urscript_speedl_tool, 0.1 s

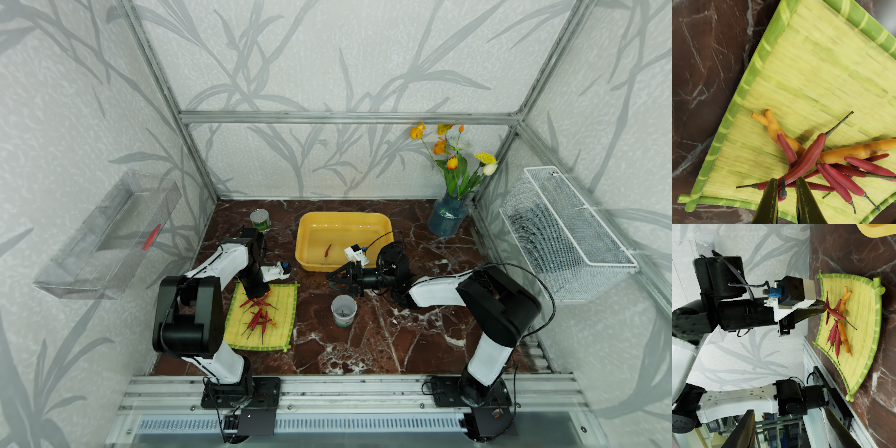R -9 702 378, -99 14 -1, 14 99 -2, 43. L -239 804 392, 0 100 0, 48 0 -88, 12. Camera 868, 0 76 64, 100 0 0

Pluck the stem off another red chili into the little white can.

speedl(in_tool([0.000, 0.000, 0.000, 0.00, 0.00, 0.00]), a=5) # right
rq_move(136) # right
speedl(in_tool([0.001, -0.002, -0.003, 0.00, 0.00, 0.00]), a=5) # left
rq_move(224) # left
